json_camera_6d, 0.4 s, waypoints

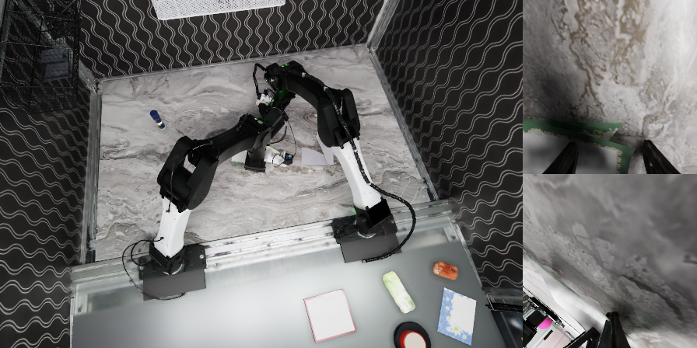R 7 -163 1013, -44 65 62, 83 3 56, 0. L -13 -41 964, 0 31 95, -17 94 -30, 60. Camera 889, 0 -37 -93
{"right": {"position": [0.007, -0.163, 1.013], "rotation": [-0.347, -0.761, 0.548, 0.826, 0.029, 0.563], "gripper": 0.000}, "left": {"position": [-0.013, -0.041, 0.964], "rotation": [0.986, 0.157, -0.054, -0.166, 0.939, -0.302], "gripper": 0.060}}

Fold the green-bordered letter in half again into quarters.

{"right": {"position": [0.008, -0.156, 1.024], "rotation": [-0.347, -0.752, 0.561, 0.836, 0.023, 0.548], "gripper": 0.000}, "left": {"position": [-0.008, -0.064, 0.974], "rotation": [0.987, 0.151, -0.057, -0.161, 0.941, -0.297], "gripper": 0.060}}
